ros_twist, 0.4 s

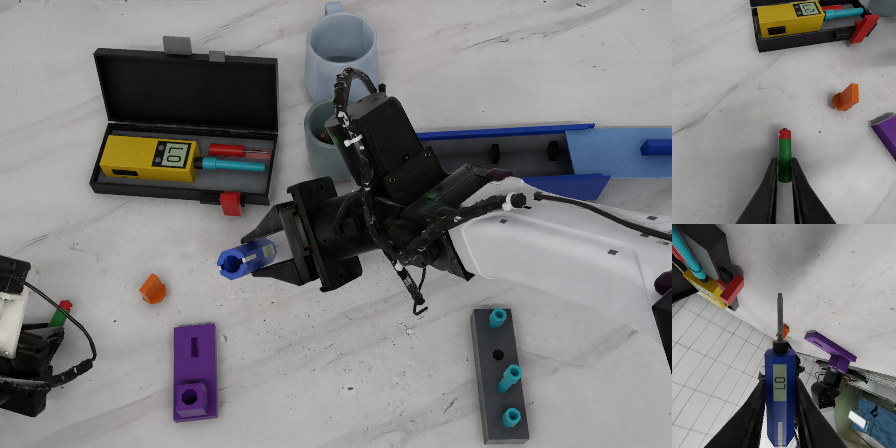R 302 79 100, 1 82 -57, -83 -31 -47, 28. L 240 309 30, 67 -19 -72, -27 -96 0, 13. Camera 10 -4 703, 47 1 -88, 0 -100 -1

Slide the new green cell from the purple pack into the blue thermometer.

right_twist: {linear: {x: 0.000, y: 0.000, z: 0.000}, angular: {x: 0.00, y: 0.00, z: 0.00}}
right_gripper: {position: 0.023}
left_twist: {linear: {x: -0.008, y: -0.127, z: 0.152}, angular: {x: -0.02, y: 0.55, z: 0.08}}
left_gripper: {position: 0.007}
